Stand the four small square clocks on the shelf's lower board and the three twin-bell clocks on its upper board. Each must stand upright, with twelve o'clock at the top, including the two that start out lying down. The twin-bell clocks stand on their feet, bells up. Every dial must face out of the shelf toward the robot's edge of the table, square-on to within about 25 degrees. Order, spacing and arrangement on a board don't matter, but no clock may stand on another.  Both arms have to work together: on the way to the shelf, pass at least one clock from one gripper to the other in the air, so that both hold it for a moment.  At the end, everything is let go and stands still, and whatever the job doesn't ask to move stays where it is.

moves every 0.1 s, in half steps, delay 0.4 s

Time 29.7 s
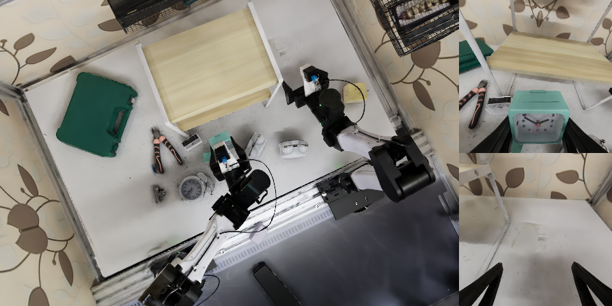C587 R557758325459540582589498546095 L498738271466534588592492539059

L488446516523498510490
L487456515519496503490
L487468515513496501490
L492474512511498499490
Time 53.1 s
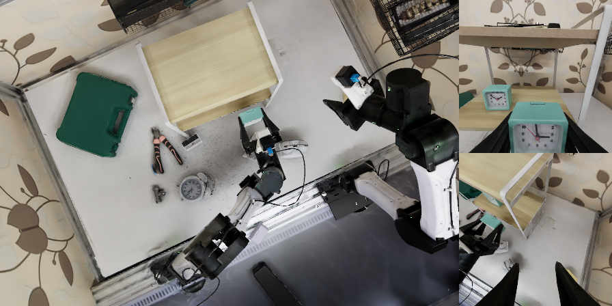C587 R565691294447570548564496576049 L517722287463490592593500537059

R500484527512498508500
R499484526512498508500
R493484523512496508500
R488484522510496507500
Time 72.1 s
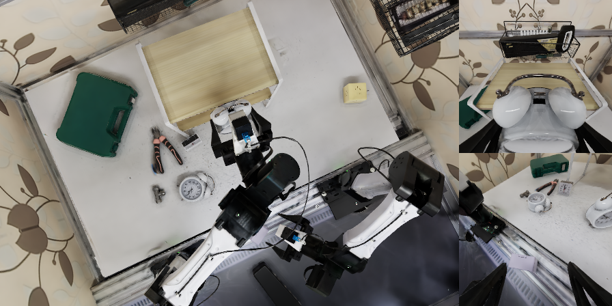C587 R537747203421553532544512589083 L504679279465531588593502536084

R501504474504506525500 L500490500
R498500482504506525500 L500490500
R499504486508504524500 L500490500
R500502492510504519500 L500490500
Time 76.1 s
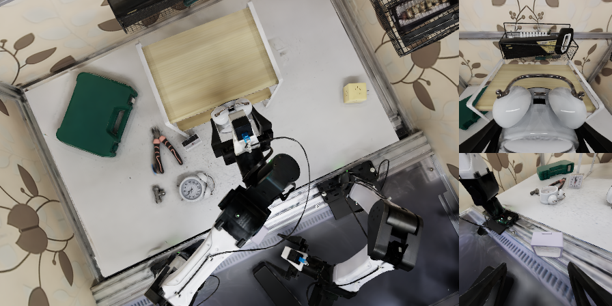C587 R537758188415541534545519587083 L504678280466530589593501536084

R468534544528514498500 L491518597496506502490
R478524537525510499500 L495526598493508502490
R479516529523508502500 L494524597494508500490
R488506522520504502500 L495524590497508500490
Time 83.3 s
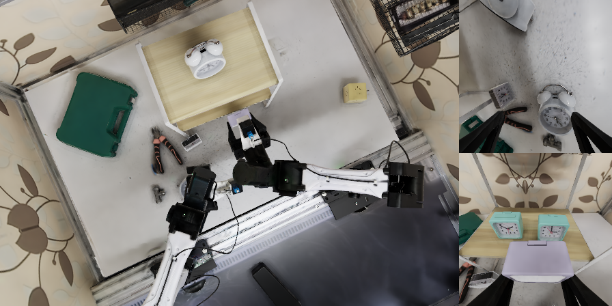C587 R510726284465536586592499538060 L486752241510594533516531406094

R506504503 L488546465478498504500
R504504501 L490542467479500505500
R504504501 L493540469480500504500
R504502501 L494538468480500504500
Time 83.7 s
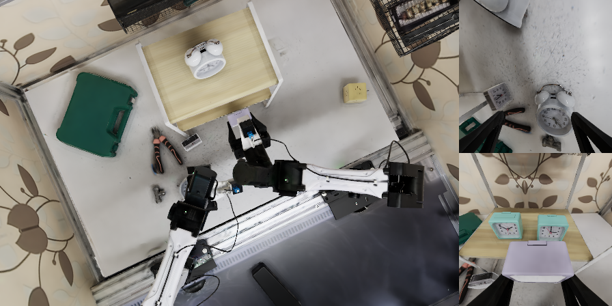C587 R511726284465536587593499538060 L486754240509595531515529406094

R504504501 L494538468480500504500
R504504501 L494538468480500504500
R504504501 L494538468480500504500
R504504501 L494538468480500504500
R504504501 L494538468480500504500
R504502501 L494538468480500504500
L494532471482500502500
L497520479487500502500
L499510486492500500500
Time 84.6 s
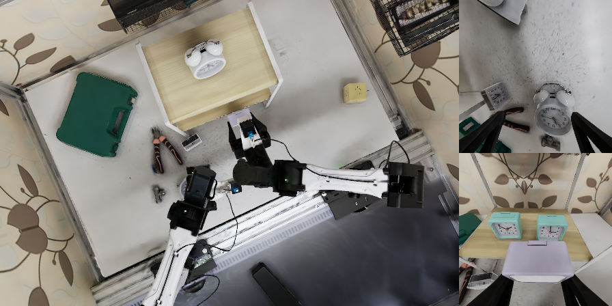C587 R511727284466535587593499537060 L485755239508595529516528405094

L499506489494500500500
L499506489494500500500
L499504489
L499504489
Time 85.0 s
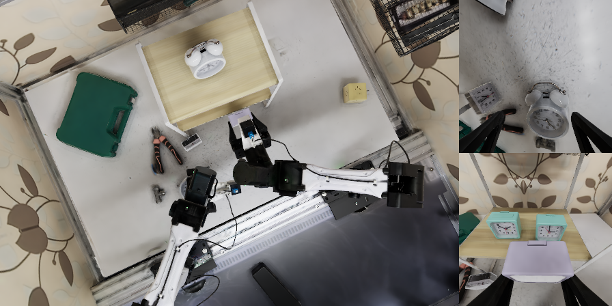C587 R511727284466535587593498537060 L484758237506597524515523404094

L499506489
L501504490
L501504490
L501504490
L501504490
L501504490
L501504490
L501504493
L501502496
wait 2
R494500513 L494516495493498499500
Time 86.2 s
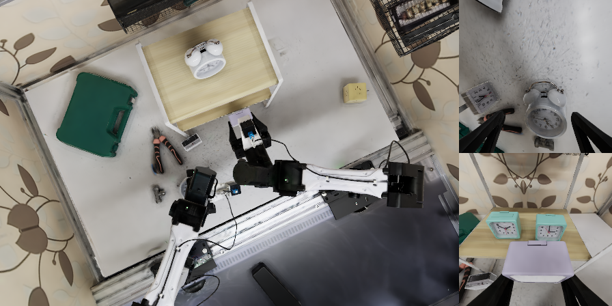C587 R511727284466535587593498537060 L484759236506597523515522404094

R487500529501502501490 L484528494487494502500
R480502544 L474542490480490504500
R471506547503500503490 L468548488478486504500
R465508542502496504490 L467546486479486503500
R461504535500492506490 L469542486479486503500
R463506526499492507490 L474534490483488501500
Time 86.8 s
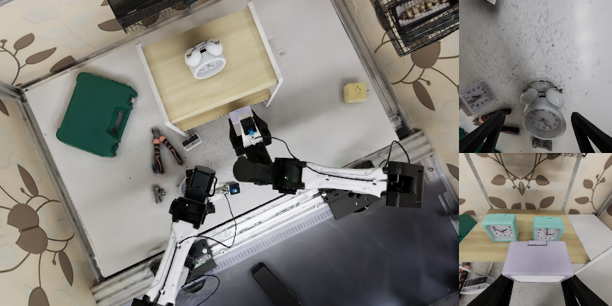C587 R512727288469534589594497534060 L482762235504598517517516403094

R466510520499492507490 L477530493486488501500
R469512510497492506490 L480524495489490501500
R475514504497492506490 L483520495490490499500
R479510500497492506490 L491514498493494499500
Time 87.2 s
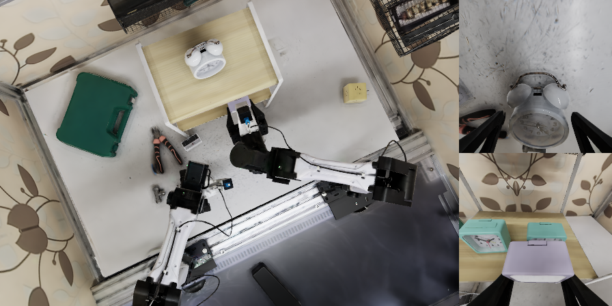C587 R510730295471533590595495532060 L477770233500600505524505403094

R483508498497492506490 L497506500
R484508497497492503520 L501500501500498497460
R484508497496494502520 L502498504501498499460
R486506498496494502518 L501498501501498499460
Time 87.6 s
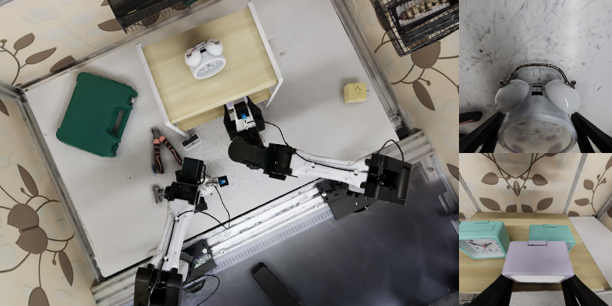C587 R508731297470532590594496533060 L473773232498600499529499404094

R487508496496494502500 L501498501501498499460
R487508496496494502500 L501500501500498497460
R487508496496494502500
R492502479496494502500
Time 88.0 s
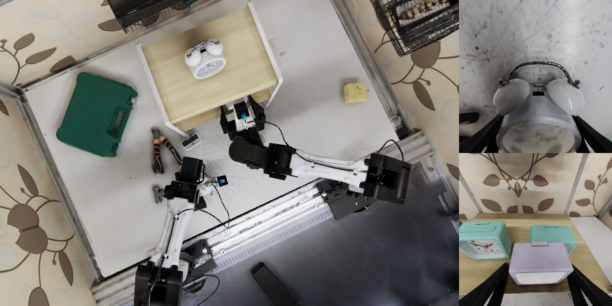C587 R508731297469532590594497533078 L473774232498600499529499404084

R499496462496494502500
R510490444496492502500 L501480501
R522482431496490502500 L501460501
R535486434496480502500 L505442510510492495490
R542496444495470503500 L510424519519486493490
R544516448495460503500 L516410530532476488490
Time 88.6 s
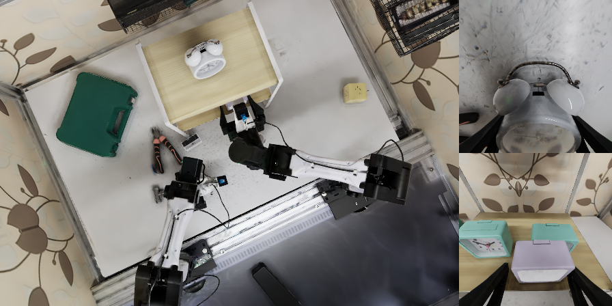C587 R507732294467533589593497535078 L473774232498600499529499404084

R532520443493450505500 L520404537537468485490
R521520438493444507510 L525400541540464482490
R515516433495440512510 L527400545541464481490
R515518433496440513512 L528398549544462481490
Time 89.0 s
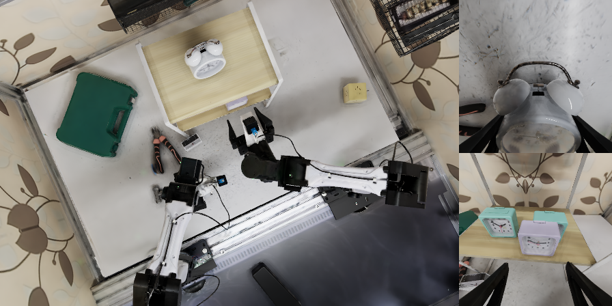C587 R516732285458534584589498545078 L474767233500600504533503406084

R513520431496438513507 L530394551546462479490
R512520433496438513500 L530390556548462479490
R513520434498438514500 L527384562551462479490
R504522442496444510500 L525380568553460480490
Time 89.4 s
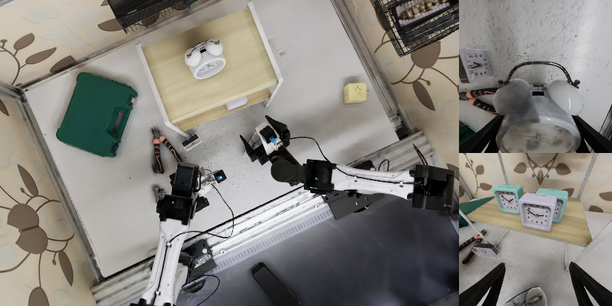C587 R523738277439536570576501565091 L476755237505598521550516415084

R496526448497450506500 L521376570556460480490
R484522461497464500500 L518372573558458480490
R481520470497474497500 L517368571561458480490
R482506478499482499500 L515362573563456478490
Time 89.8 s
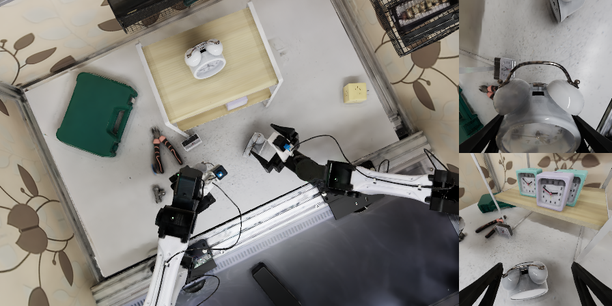C587 R529745270423535553558505582094 L480744242508592537564524427084

R486498485499488501500 L515356573564456477490
R488488489499492504500 L512352573565456475490
R490488491497492506500 L510346570568456475490
R490488491497492506500 L509342567569454474490
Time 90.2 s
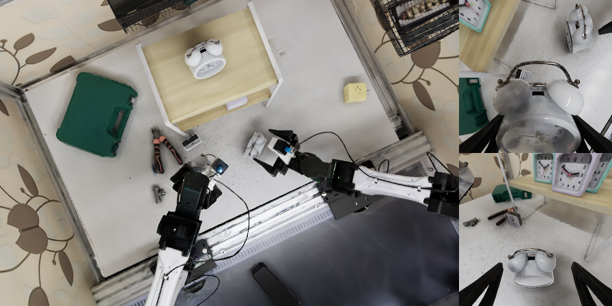C587 R528750267419539543548504588094 L484733248506584554577530444084

R490488491499494504500 L503366554558464477490
R490488491499494504500 L501362552558464477490
R490488491499494504500 L500360551560462475490
R490488493499494504500 L506346554564458474490
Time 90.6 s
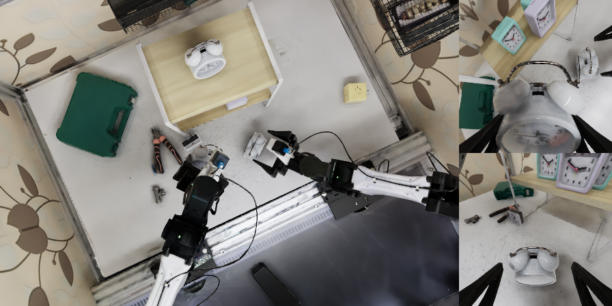C587 R528750267418540542547505588094 L486721254501572569587534463084

R490488491499494504500 L509342556568456469490
R490488491499494504500 L504344555568452469490
R490486491500494506500 L498348550568452469490
R490486493499494507500 L498348544569452468490
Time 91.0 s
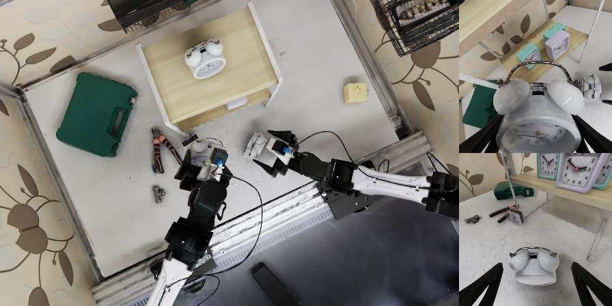C587 R528750267418540542547505588094 L488710259496560580592533480084

R490486493499494504500 L490370532558460471490
R490488491499494504500 L489372525555462471490
R490488491499494504500 L488378519554462470490
R490488491499494504500 L492382517552466472490
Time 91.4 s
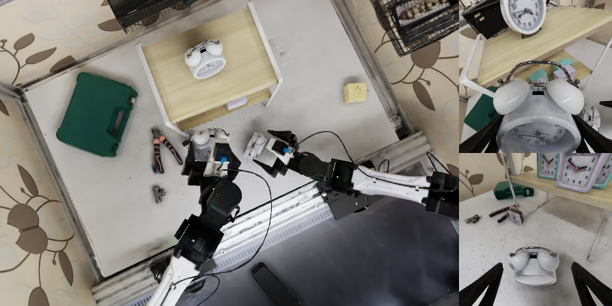C587 R528750267418540542547505588094 L491699266486544589596527502084

R491488492499494504500 L494390513551468473490
R491488492499494504500 L489396509547468475490
R490488491499494504500 L489400506544470475490
R490488491499494504500 L489408503540476477490
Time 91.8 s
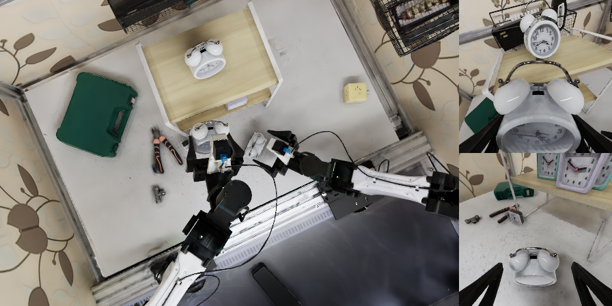C587 R528750267418539542547505588094 L492691270477531592596520518084

R490488491499494504500 L486420504536480478490
R491488492499494504500 L483428507530484481490
R491488492499494504500 L484434509526486483490
R491488492499494504500 L484436512525488484490
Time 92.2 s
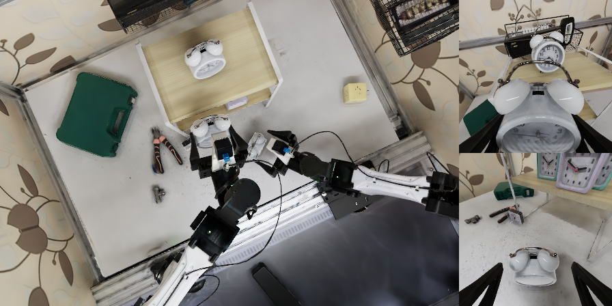C587 R528750267418539542547505588094 L492686272469523592595513528084

R490488491499494504500 L482438508525490484490
R490488491499494504500 L483438504525490484490
R491488492499494504500 L489438501525492484490
R491488495499496504500 L490440499523492486490
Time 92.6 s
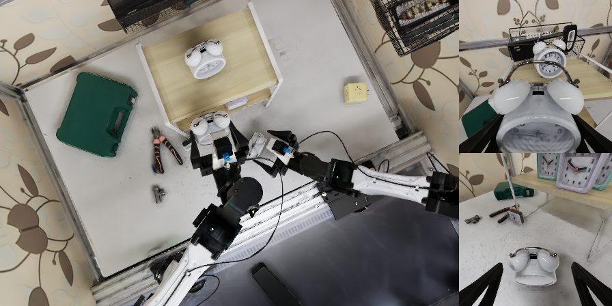C587 R528750267418539542547505588094 L492685274467521592594511531084

R491488495499496504500 L490440499523492486490
R491488495499496504500 L490442499522492487490
R491488495499496504500 L489442498522492487490
R491488495499496504500 L489444498522492487490
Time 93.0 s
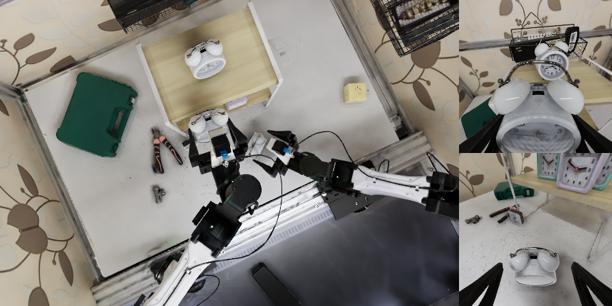C587 R528750267418540541547505588094 L492684274466520592594510532084

R491488495499496504500 L489444498522492487490
R491488495499496504500 L489444498522492487490
R491488495499496504500 L489444498519492488490
R493488496 L489446498519492488490
R494490497 L490446496519492488490
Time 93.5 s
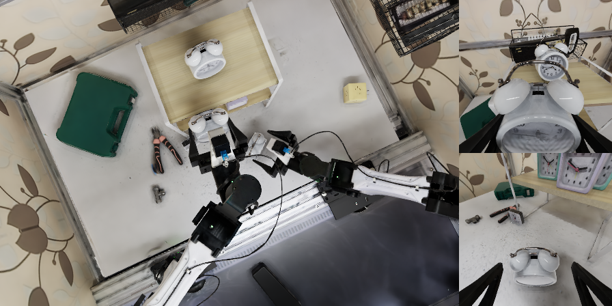C587 R528750266418540541547505588094 L492684274467520592594509532084

R496490499 L490448496519492488490
R496490502 L487446496519492488490
R496490502 L488446495521492489490
R496490502 L488446495521492489490
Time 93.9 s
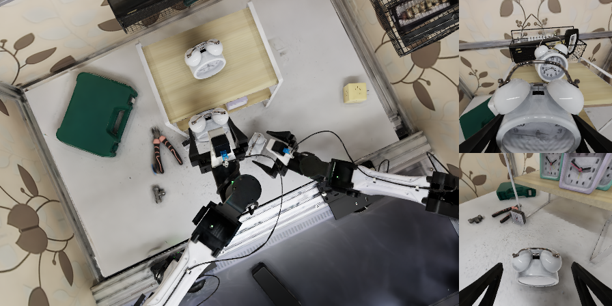C587 R528750266417539540545506589094 L492683275467519592594509532084

R496490499 L488448495519492488490
R496490499 L487448496519492488490
R496490499 L488446495519492488490
R496490502 L487448496521492489490
R497490503 L488448495521492489490
R497490503 L488448495519492488490
R496490502 L487448496519492488490
R496490502 L487448496518492489490
R496490502 L487448496518492489490
R490504502500500497500 L481438512519494490490
R485518502498500490500 L475426528521494489490
R480536504496500483500 L468422554521494489490
R481544507495500479500 L467422567522496490490
R482544508496502480500 L470440572521500492490
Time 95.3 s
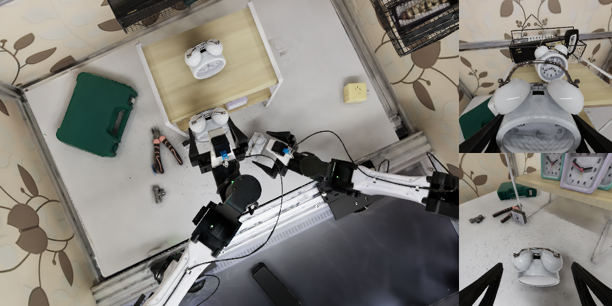C587 R527750266417540539545506589094 L491683275466519592594508533084

R485540508496502483500 L474454571519502493490
R489536506498502485500 L483468555521504492490
R489532506496500486500 L491470540524504492490
R489526506497500489500 L496476523522502493490
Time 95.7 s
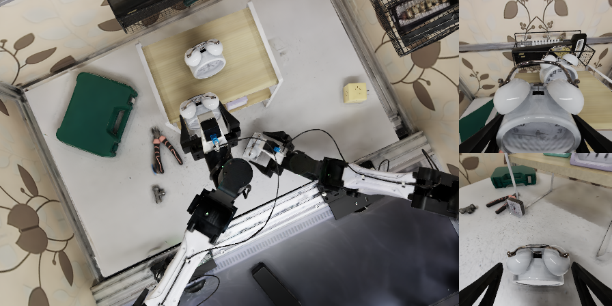C587 R525758266423551538545503589094 L485681285463519591593507536084

R490524505498502490500 L499488516519500493490
R495516503500502494500 L499494510517500496490
R497506503 L499500507513498498490
R499498504500500500460 L496500504510498498490
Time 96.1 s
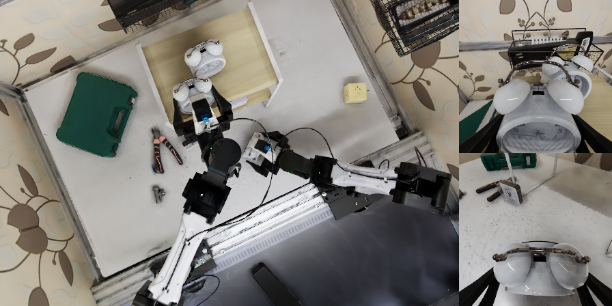C587 R523765267428559537546501589094 L483683292465518592594505535084

R497496503501500501460 L496500502
R496496502500500500460 L496500502
R497496503501500501460
R497496503501500501460 L496500502
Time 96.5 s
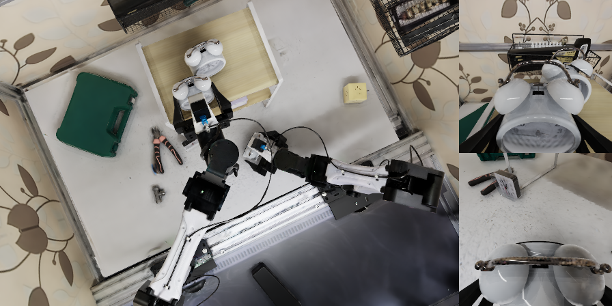C587 R523767267430562536546500589084 L483683293465513593594501535084

R496496502 L496500502501498501514
R497496503 L497500500503498500512
R499496501 L496500502501498501511
R497496500 L496498502
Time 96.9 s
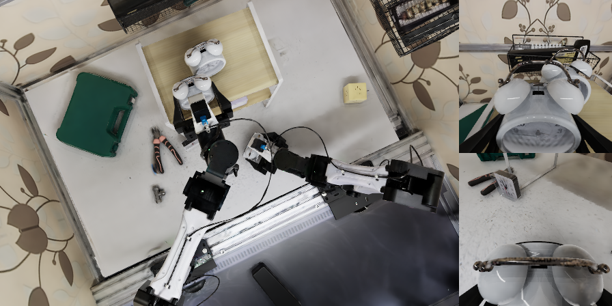C587 R523767267430562536546500589084 L483683293465513593594501535084

R497496500 L496494502
R496496502 L496494502
R497478503 L502486483
R497460503 L511476464
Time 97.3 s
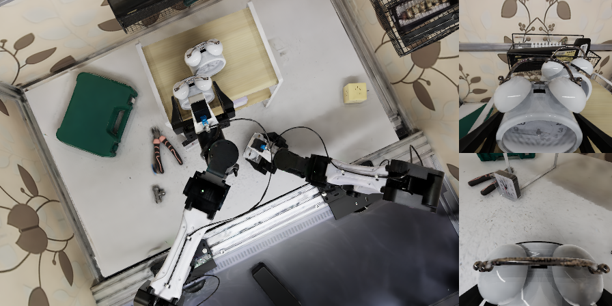C587 R523767267430562536546500589084 L483684293465513593594501535094

R493432505500506500490 L518466444
R488408511500510503490 L519452428
R488416513501512501490 L510446431508496497500
R498424517501518499490 L494462441510494495500
R505432515498520493490 L483484450507492495500
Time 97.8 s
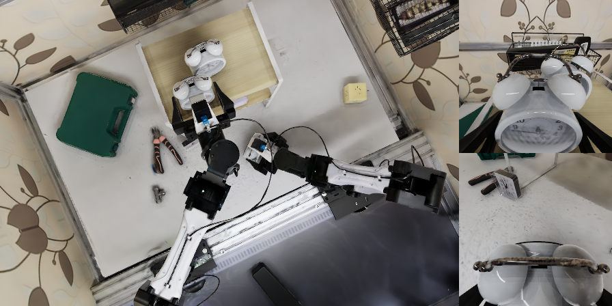C587 R523764267431562536546500589084 L485685292466515593594503534094

R505420518498522493490 L480500453504490496500
R504428517500520497490 L487492461507492495500
R505424518501520499490 L489494458509494492500
R509426516501522496490 L490500454511494491500
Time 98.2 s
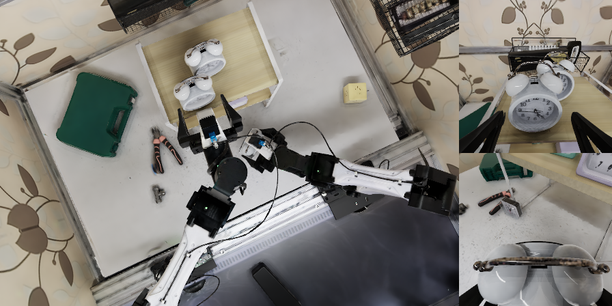C587 R520751269432562539550500587084 L487681284466513593594503534094

R507410519501522496490 L492504449514492491500
R505422518503520500490 L492490458515492489500
R508428518501520499490 L491502462516492488500
R512438516501522493490 L489518461516492488500
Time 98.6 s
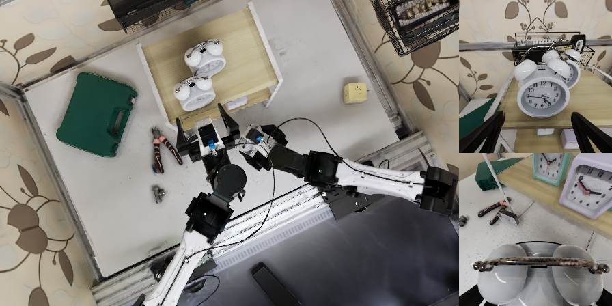C587 R518740271436563544556500583084 L486686279465515592594505535094

R510424519501524493490 L492540455515492486500
R508430518503520497490 L495522463515494486500
R512430519503522497490 L493518469518494483500
R515432519501522493490 L491522471519494482500
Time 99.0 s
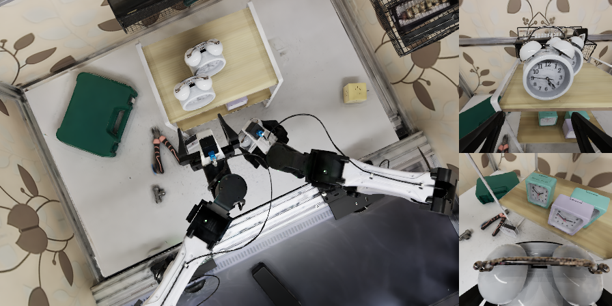C587 R517727273439562548562500578084 L485692274464515592593505536094

R512420519501524493490 L491540468519494482500
R512432516503520497490 L496526475518494483500
R518434516503522497490 L496524478518494483495
R521436519503522494490 L495526479519494482495
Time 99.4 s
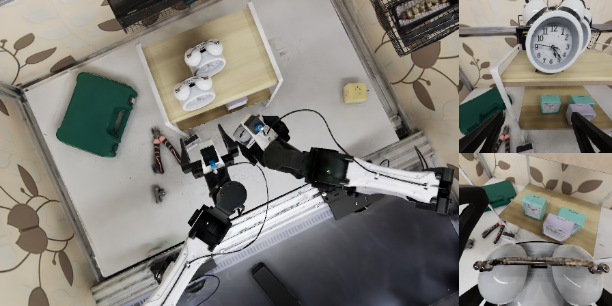C587 R516715275443563553568500573084 L485703270463516592593504537094

R517422520503524494490 L494546476516494482500
R517434518504522496490 L496532480516496485500
R522440517504522496490 L498532485515496484500
R525446517504522493490 L498540485515496484500
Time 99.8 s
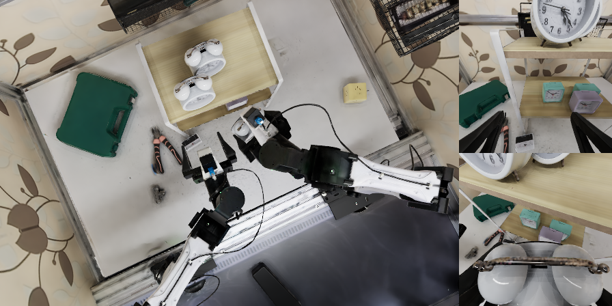C587 R515703278447563557573501568084 L485714267463517592593502537090

R522438520504524493490 L498556482512496484500
R522450517505522494490 L498542485512496487500
R525460517505520494490 L498538485515496484500
R526470516505520491490 L496536486516496482500
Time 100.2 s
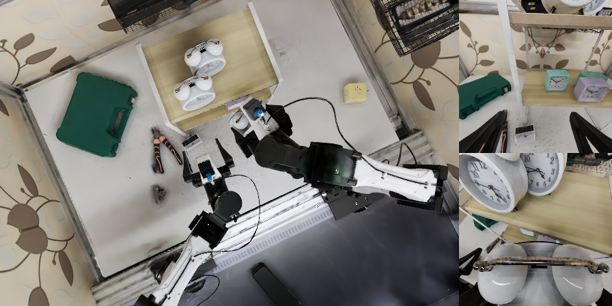C587 R514692280451563560578502562084 L483725264464517592593498537090

R522466517504520493490 L495552482513496482500
R521470516505518494490 L496536486512496484500
R523480513505516494490 L497524492515496484500
R525488511505514494490 L498514496516496482500
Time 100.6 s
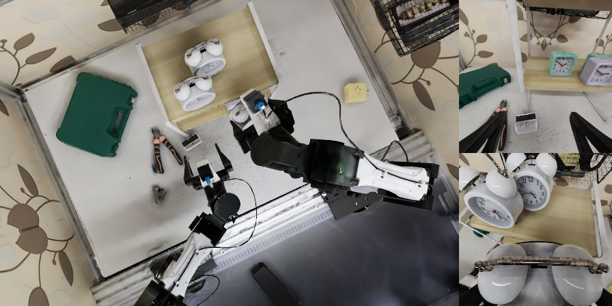C587 R514684282455562564582501557084 L483737261464519591593497537090

R522490512505512494490 L496520496513496485500
R518490510507512495490 L496516496511498485500
R518490510505512497490 L499508499513498485500
R515490511505510497490 L501498501513498485500
